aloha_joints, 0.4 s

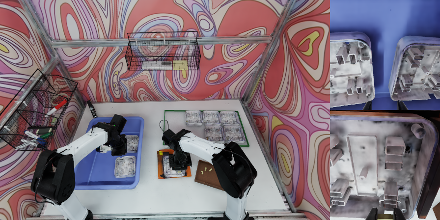R joints 39 107 74 -62 -6 35, 234 -97 50, -13 1 -99, 6 -100 -2, 16. L joints -19 100 71 -51 3 -113, 330 184 78, 15 -10 -98, 99 9 14, 26. Camera -100 -44 873, 66 1 -75, -1 -100 -3
[-0.327, 1.740, 1.240, -0.887, 0.049, -1.973, 0.28, 0.677, 1.868, 1.285, -1.087, -0.097, 0.602, 0.17]

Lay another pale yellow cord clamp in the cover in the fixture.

[-0.327, 1.740, 1.240, -0.887, 0.049, -1.973, 0.28, 0.675, 1.890, 1.264, -1.082, -0.097, 0.600, 0.12]
